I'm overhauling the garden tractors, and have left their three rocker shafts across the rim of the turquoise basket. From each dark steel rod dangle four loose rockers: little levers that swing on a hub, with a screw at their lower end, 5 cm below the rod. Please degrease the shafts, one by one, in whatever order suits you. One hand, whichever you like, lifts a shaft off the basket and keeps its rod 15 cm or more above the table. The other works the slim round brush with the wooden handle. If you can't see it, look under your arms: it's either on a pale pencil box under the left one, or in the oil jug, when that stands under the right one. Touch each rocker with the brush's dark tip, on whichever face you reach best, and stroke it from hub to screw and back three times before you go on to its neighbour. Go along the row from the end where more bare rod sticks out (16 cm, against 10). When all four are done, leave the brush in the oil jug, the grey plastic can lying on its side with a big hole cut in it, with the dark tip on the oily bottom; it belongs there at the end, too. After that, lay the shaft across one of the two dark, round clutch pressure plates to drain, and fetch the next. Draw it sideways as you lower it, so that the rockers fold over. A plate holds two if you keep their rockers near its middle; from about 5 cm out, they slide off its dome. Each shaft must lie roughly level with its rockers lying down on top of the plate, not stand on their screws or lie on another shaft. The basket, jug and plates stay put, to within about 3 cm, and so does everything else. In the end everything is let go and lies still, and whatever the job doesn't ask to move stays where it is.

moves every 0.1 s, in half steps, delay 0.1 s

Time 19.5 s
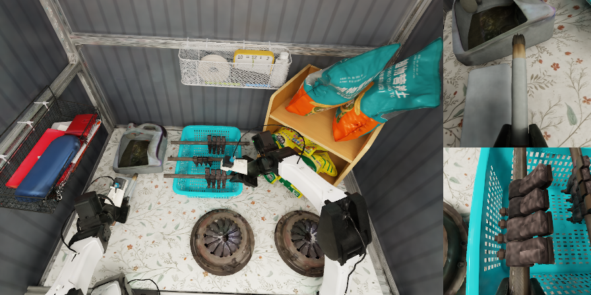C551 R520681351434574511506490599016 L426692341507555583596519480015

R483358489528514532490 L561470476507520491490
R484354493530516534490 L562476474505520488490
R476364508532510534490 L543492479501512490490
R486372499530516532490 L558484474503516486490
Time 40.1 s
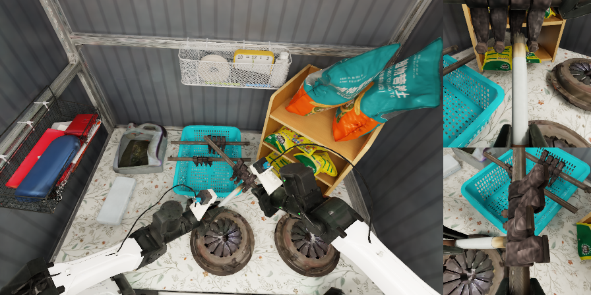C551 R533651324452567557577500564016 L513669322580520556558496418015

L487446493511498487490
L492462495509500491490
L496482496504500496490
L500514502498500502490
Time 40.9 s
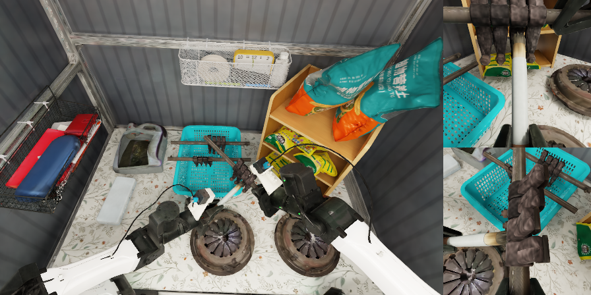C551 R533651324452567557577500564016 L513668322581519556558496418015

L500522504496500504490
L496492500502498498490
L494474498506498494490
L490456495509498489490
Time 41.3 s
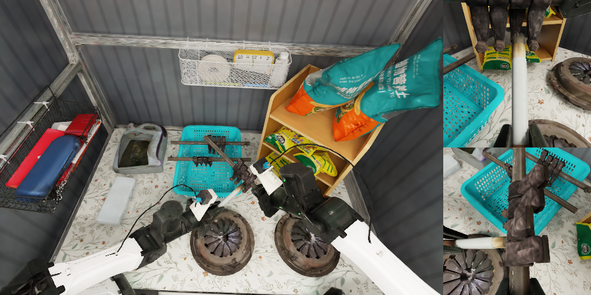C551 R533652324452567557577500564016 L513669322580520556558496418015

L489444491513500487490
L491458493509500489490
L496480496506500496490
L500514502498500502490
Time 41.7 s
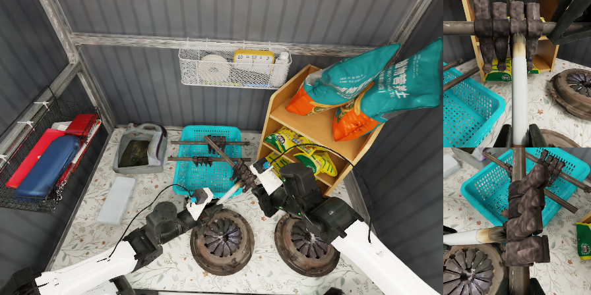C551 R533651324452567557577500564016 L512662321581513557558497418015

L504532506494500506490
L507548508491500511490
L507556510489500513490
L504538506493500509490
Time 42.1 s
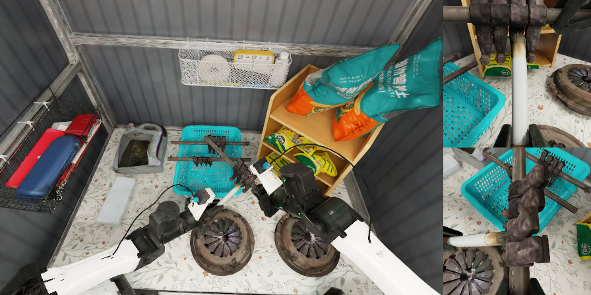C551 R533651324452567557577500564016 L513668322581519556558496418015

L500520504
L496492500502498498490
L494474496506498494490
L490458495509500489490
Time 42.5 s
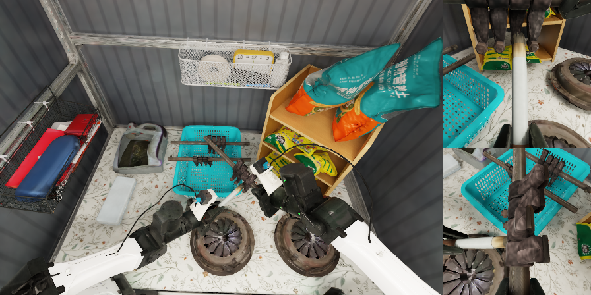C551 R533652324452567557577500564016 L513669322580520556558496418015

L489446491513500487490
L491462493509500491490
L494480496506500496490
L492514495498500500490
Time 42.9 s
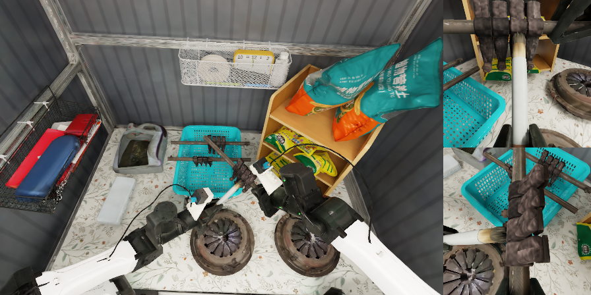C551 R533651324452566557577500564016 L512662321581513557558497418015

L485536489494500504490
L495536480494502504490
L502532472496506504490
L515506479500508500490
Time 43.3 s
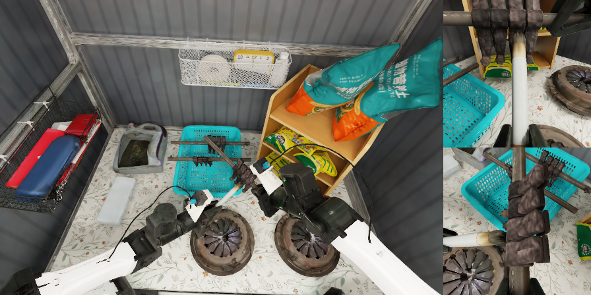C551 R533651324452566557577500564016 L512665319582515555556497418015

L517488489502506498490
L514482501
L515476507504502496490
L508492505
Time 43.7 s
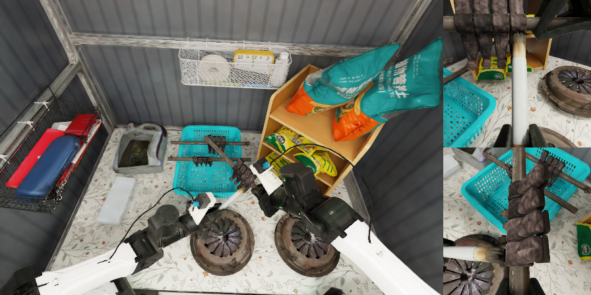C551 R533651325452566558577500564016 L514662318583513554554497416015

L504508502500500500490
L500510500498500502490
L500508500
L500506500
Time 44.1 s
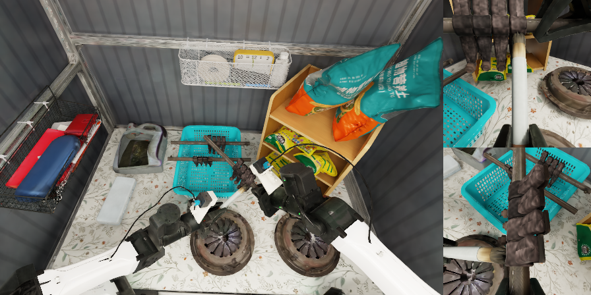C551 R533651324452566558577500564016 L515663318583515553554497416015

L500506500
L500506500
L500506500
L500506500
L500506500
L500506500
L500506500
L500504500
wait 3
L498496498502500498490
L496492498
L498510502500500502490
L502526504496500504490
L504542506493500509490
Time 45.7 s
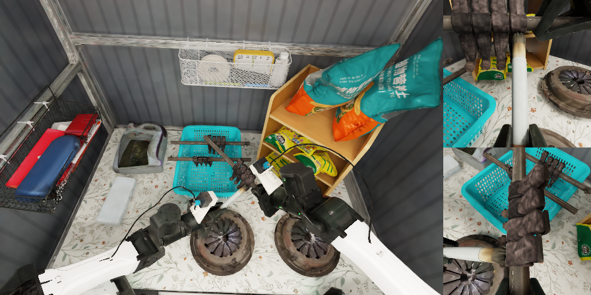C551 R533651324452566558577500564016 L515664319583516553554497416015

L507552508489500511490
L502534504492500507490
L500516502
L494488498504500498490
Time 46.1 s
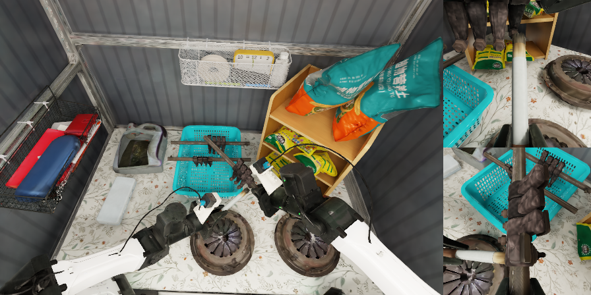C551 R533651324452566557577500564016 L516671319582522552554496416015

L492468497507498491490
L490452495511498487490
L487440491513498485490
L489456493509500489490
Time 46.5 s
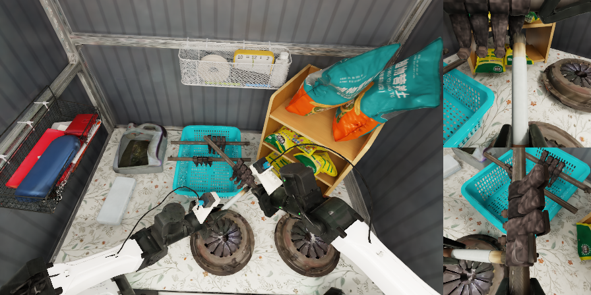C551 R533651324452566557577500564016 L515666319583517553554496416015

L494474494506500494490
L498508500500500500490
L502528504494500506490
L504544506491500509490
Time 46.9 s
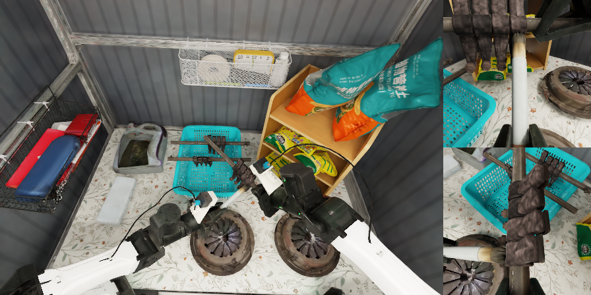C551 R533651324452566558577500564016 L515664319583515553554497416015

L507554508489500511490
L502536506493500509490
L500518502
L494490498504498498490
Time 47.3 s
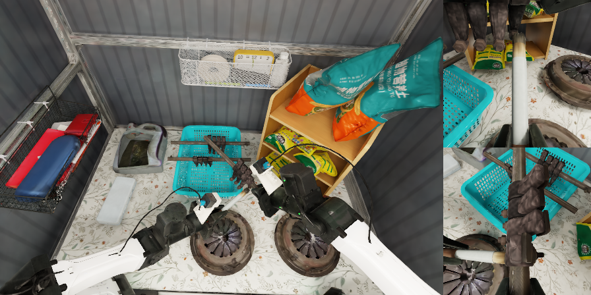C551 R533651324452567557577500564016 L516671319582522552554496416015

L492468497507498491490
L490452495511498487490
L487440491513500485490
L489456493509500489490
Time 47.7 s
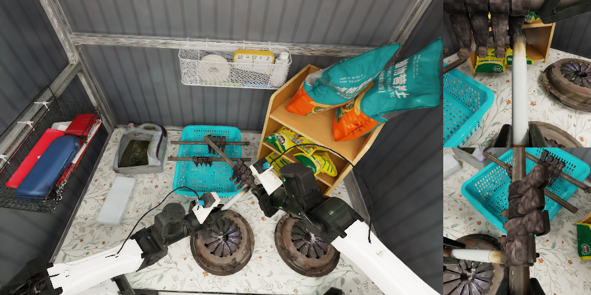C551 R533651324452567557577500564016 L515666319583517553554496416015

L494474494506500494490
L498508500500500500490
L502528504494500504490
L504544506493500509490
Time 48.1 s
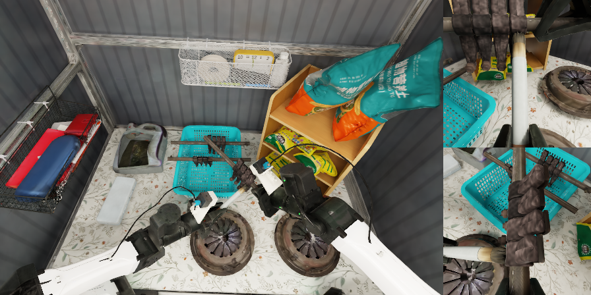C551 R533651324452567557577500564016 L515664319583516553554497416015

L505554508489500511490
L502536506494498506490
L500516502
L494492498502498498490
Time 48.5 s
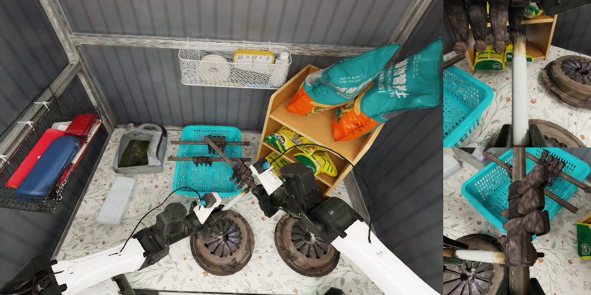C551 R533652324452567557577500564016 L516671319582522552554496416015

L492470495507500491490
L489454493511500489490
L487442491513500485490
L489456493509500489490
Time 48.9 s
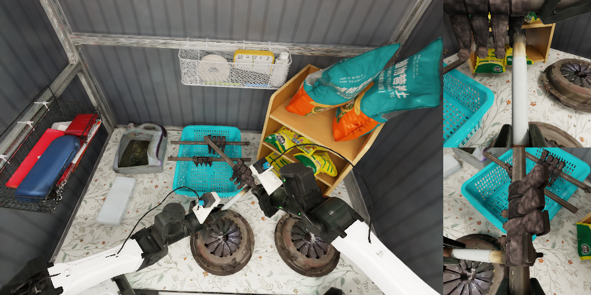C551 R533651324452567557577500564016 L515666319583517553554496416015

L492476495506500494490
L490502495502498498490
L487514491500498500490
L485520489498500502490
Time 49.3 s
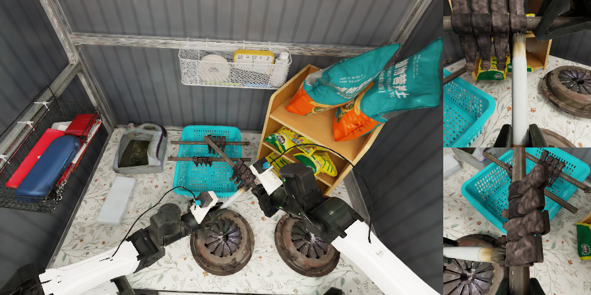C551 R533651324452566557577500564016 L514664318583516553554497416015

L487518489
L489512491
L487498493502498498490
L487480493506498494490
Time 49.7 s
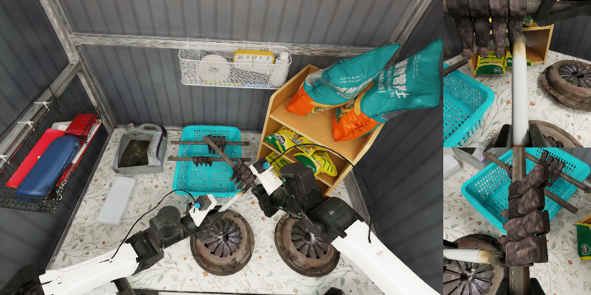C551 R533651324452566557577500564016 L513667317583518553554496416015

L490476495505498492490
L492486495504500496490
L494500496
L494502496
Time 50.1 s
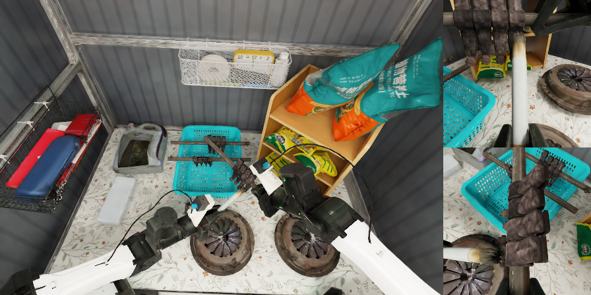C551 R533651324452566557577500564016 L513664317583514553554497416015

L494502496
L494502496
L494502498
L496502500
hold
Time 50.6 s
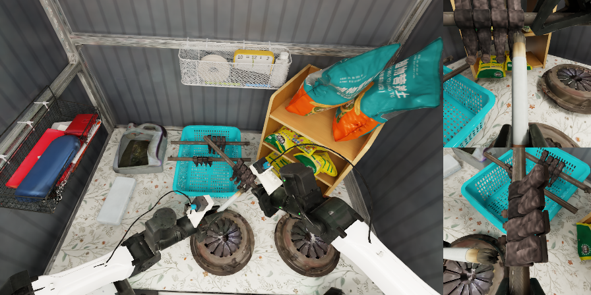C551 R533651324452566557577500564016 L512664316584514553554497416015

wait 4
L489498491498496500490
L477498484494494502490
L447502487487486509490
L425512493479480513490
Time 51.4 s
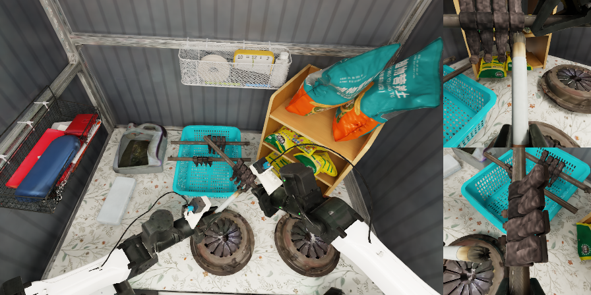C551 R533651324452566557577500564016 L509662314583513555556497417015

L436526500477480516490
L433536518473480520490
L430540533469480522490
L421530541469478520490
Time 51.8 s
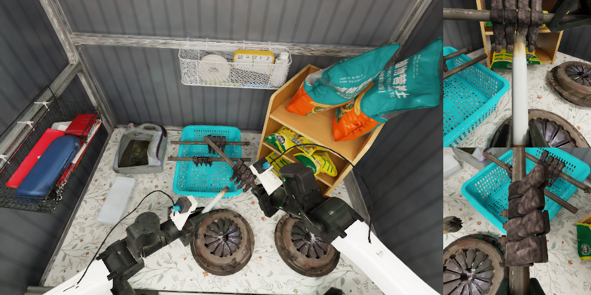C551 R533651324452566557577500564016 L497664317574523563566494425015

L424518537471482516490
L428510531473488514490
L430508531475490514490
L457508515481496511490
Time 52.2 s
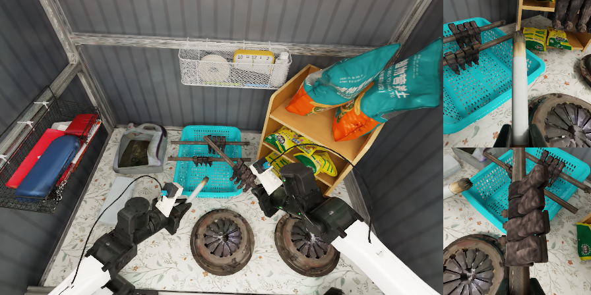C551 R533651324452566557577500564016 L483666326562536570577489437015

L459508513481498511490
L453512519479496511490
L432508535477490512490
L453500523485494509490
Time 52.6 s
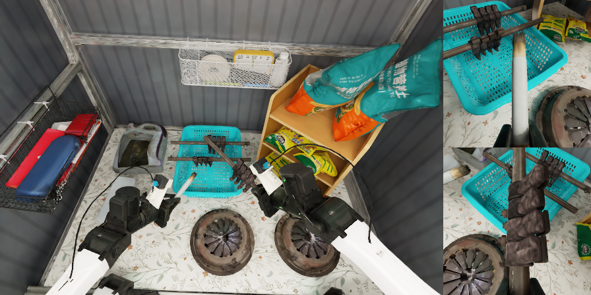C551 R533651324452566557577500564016 L473668332554546571582488445015

R500500498 L459504521483496509490
L456506525481494511490
L445502540479490511490
R497506486500492500490 L441504550477484514490
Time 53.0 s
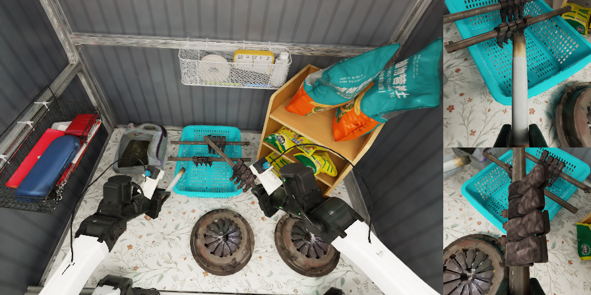C551 R533651324452566557577500564016 L464671338546556569587487452015

R494514474500486500490 L445508552475484514490
R492516468500484500490 L453510547477484514490
R487526451498474500490 L447514552475482516490
R482532437498466500490 L443516554473478518490
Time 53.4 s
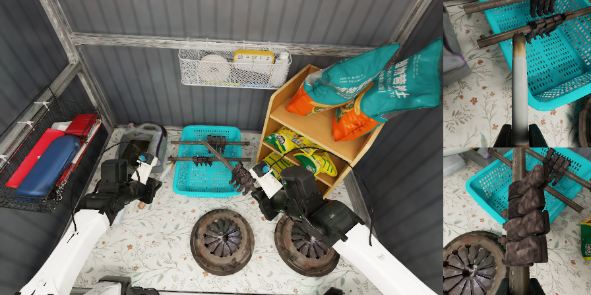C551 R533653321449567555573500568016 L457672347537565566591488461015

R482532437498466500490 L447514552475480516490
R479534429498462500490 L443516554473476518490
R477536425498458500490 L441518552471474518490
R479534431498460500490 L445518548473476516490
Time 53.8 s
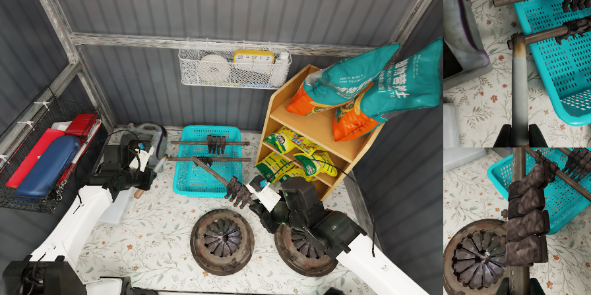C551 R531658312441567546561500579016 L449674358524575562596492472015

R477538425498458500490 L441520548471474516490
R475540422496456502490 L437524548469472516490
R477538427496458502490 L443520546471474514490
R477540421494456500490 L439524544469472516490
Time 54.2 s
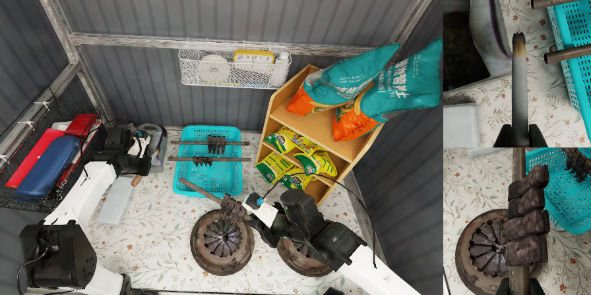C551 R529664302434567535546499589016 L441677369512582556599497484015

R477538421494454500490 L441526540467472516490
R479538421494456502490 L442524538469472514490
R483536425492460503490 L446526530469474514490
R485532431492464503490 L453526515471476512490
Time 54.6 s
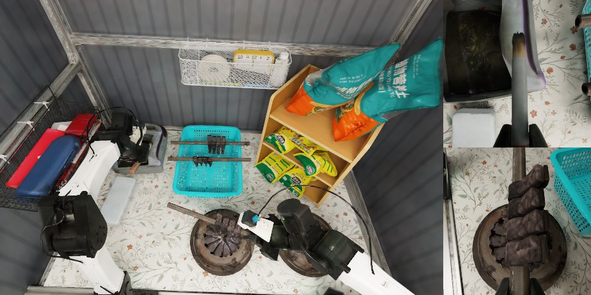C551 R527669294430567524530498595016 L434679379500588548600502495015

R486528439492468501490 L458524509473480510490
R486524445490472501490 L466524502475482510490
R491522451488474501490 L468524498476484508490
R493522456488478501490 L474522496478488507490
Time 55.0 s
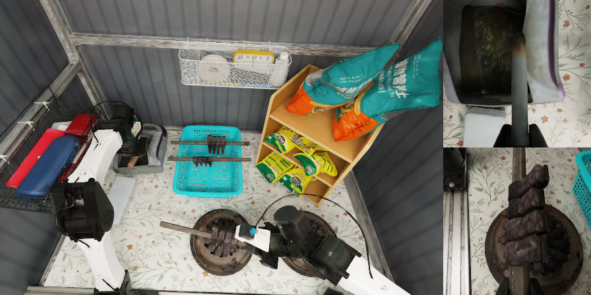C551 R526671289428567517520496598016 L429680383493591542600507502015

R495522456488480501490 L476522494480488505490
R495524456486480501490 L476520496482490505490
R497524454486480501490 L476520498482490505490
R497522454486480499490 L476522498482490505490
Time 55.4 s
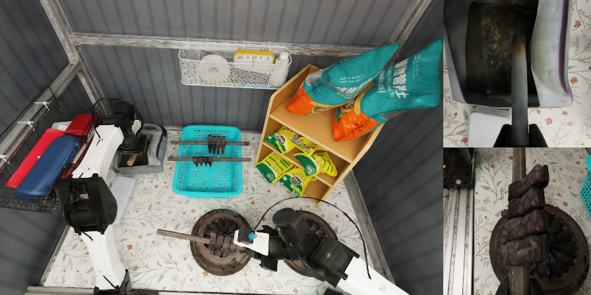C551 R525672288427567514516496599016 L427680385490592538600509505015

R497520456486482499490 L480522493484490503490
R497516460486484499490 L485522487484492503490
R500516466484486499490 L487520485486494503490
R502516468484488499490 L489516489488494503490
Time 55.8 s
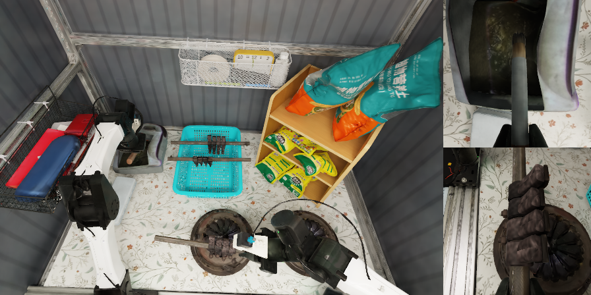C551 R525673286427567513513495599016 L426681386489593536599510506015

R502516468484488499490 L489516489488496503490
R502516470484490499490 L489516489488496503490
R502516472486490499490 L491516491490496501490
R504516476488492499490 L493512490492496501490
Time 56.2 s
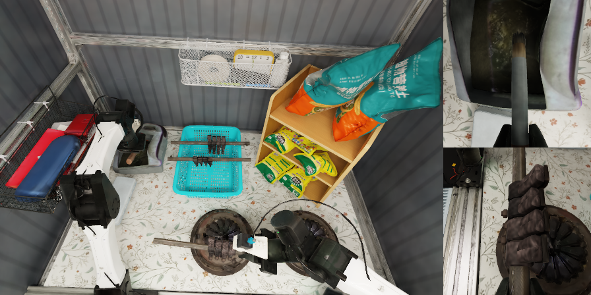C551 R524673285426566509510497599016 L425683385488594533599511507015

R505512482490494497490 L496506494
R505510488492498497490
R504506494
R502504498 L500496502
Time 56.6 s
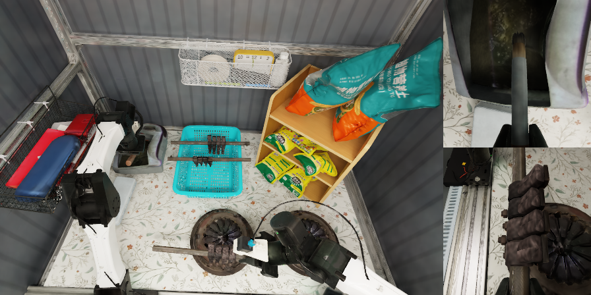C551 R525674282426567505508501600016 L424684384487594530599511508015

L500496502
L500498502
hold
hold
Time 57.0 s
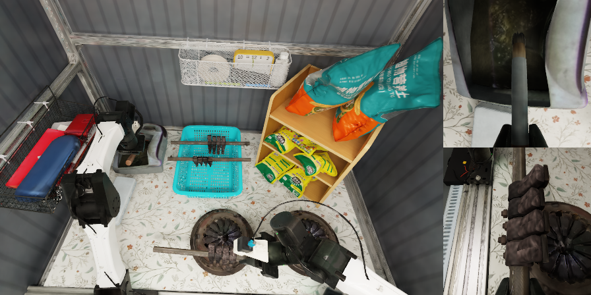C551 R525674282426567505508502600016 L424683384487594531599511508015

L498518504
L494536506
L489562511
L487574513
L487572517
L491554519
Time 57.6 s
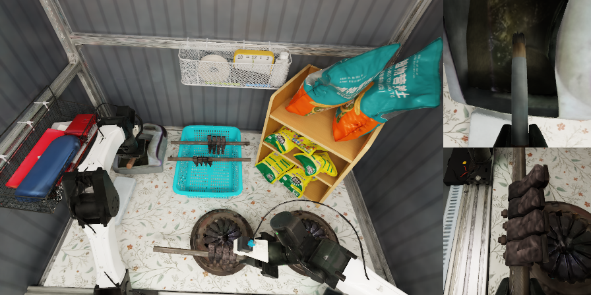C551 R525674282426567505508502600016 L422692385486595529599511510015

L497546520504504500490
L499538520504506500490
L501538518
L501538514
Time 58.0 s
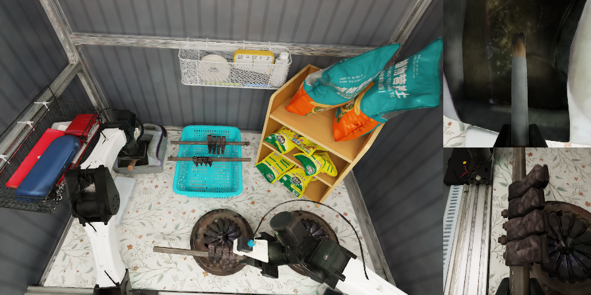C551 R525674282426567504508502600016 L421697388486594532599511510015

L501538510
L502530506
L502528506
L502528506
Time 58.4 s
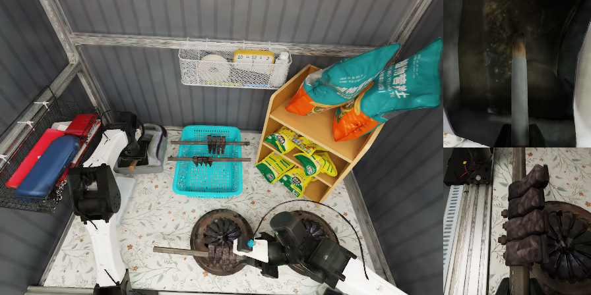C551 R525674282426567504508502600016 L420699389486594532599511510015

L502532506
L504528504
L504520502
L504516502
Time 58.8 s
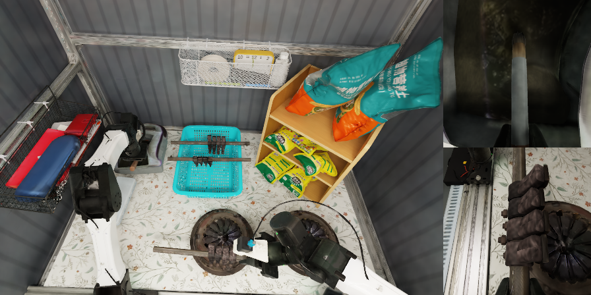C551 R525674282426567504508502600016 L420702390486594531599512510015

L504514500
L504514500
L504514500
L504514498
L504514496
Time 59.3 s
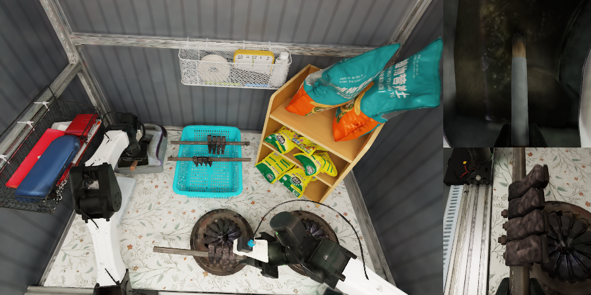C551 R525674282426567504508502600016 L420702391486594532599512509015

L504508496
L502504500
hold
hold
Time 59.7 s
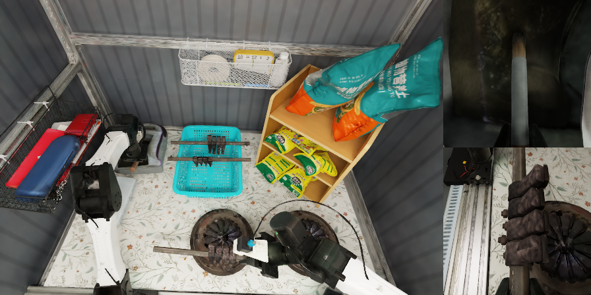C551 R525674282426567505508502600016 L421703390487594531599511508015

hold
L500500500500500500522
L500500500500500500522
L500500500500500500518
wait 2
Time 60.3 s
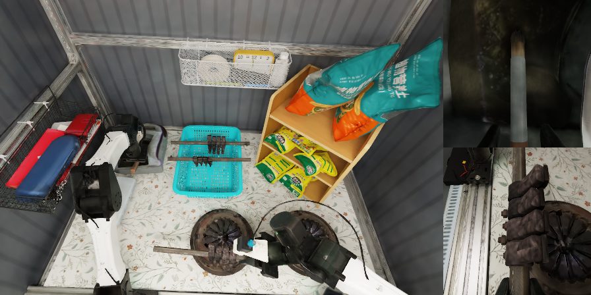C551 R525674282426567505508502600016 L421703390487594531599511508035

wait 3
L502488496
L503476492
R500510498 L507450484498498500500
R500520498 L509428477
R500522498 L509420479
R500534496 L509420485
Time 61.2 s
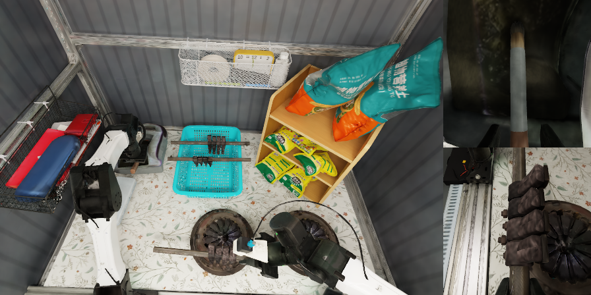C551 R525676282427568504508502600016 L421702388487595528599511507035

R498538496 L507426487
R496538496 L507426491508498499500
R496530498 L506428496508498501500
R494520500504502506490 L508430497510498501500
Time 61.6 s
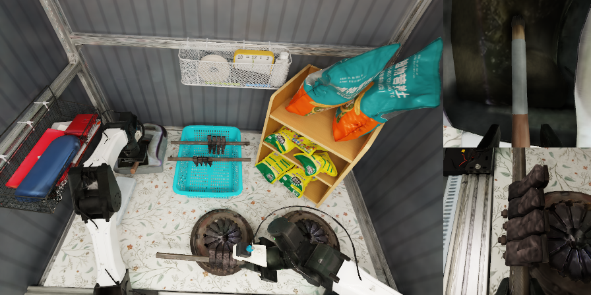C551 R526683280428569503507504600016 L421699386487596525599511507035

R492510505505502508490 L506434500510498501500
R492508505505500508490 L506438500510498501500
R494510502504500506490 L506440500510498501500
R496512500 L504442502512498501500
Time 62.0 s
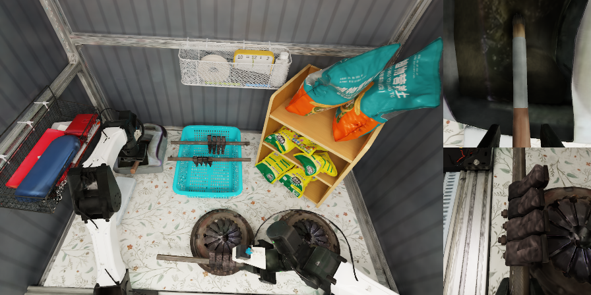C551 R525685280427568504508503600016 L421698386487596525599511507035

R496516500 L504444502512498501500
R498512500 L504444502512498501500
R496506502 L504450502510498501500
R496502502 L504466502506500500500
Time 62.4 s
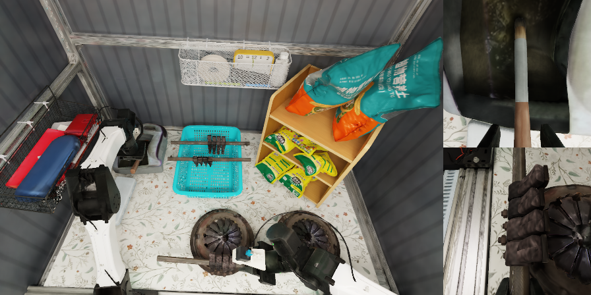C551 R526687280427568504507503600016 L421692386487595529599511509035

R496500502 L504488502
L504506498
R498502502 L502512498
L502510500
